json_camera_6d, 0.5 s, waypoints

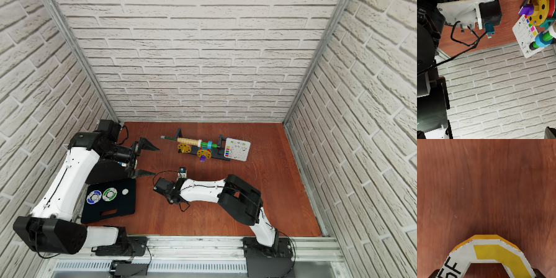R -128 258 865, -5 20 98, 100 4 5, 66. L -209 85 671, 82 28 50, 3 -90 44, 92. Camera 881, 0 -63 -78
{"right": {"position": [-0.128, 0.258, 0.865], "rotation": [0.032, -0.979, 0.202, 0.998, 0.042, 0.047], "gripper": 0.066}, "left": {"position": [-0.209, 0.085, 0.671], "rotation": [-0.570, 0.351, 0.743, 0.029, -0.895, 0.445], "gripper": 0.092}}

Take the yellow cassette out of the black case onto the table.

{"right": {"position": [-0.119, 0.274, 0.884], "rotation": [0.020, -0.983, 0.184, 1.000, 0.020, -0.004], "gripper": 0.059}, "left": {"position": [-0.209, 0.085, 0.671], "rotation": [-0.573, 0.349, 0.742, 0.031, -0.895, 0.445], "gripper": 0.093}}
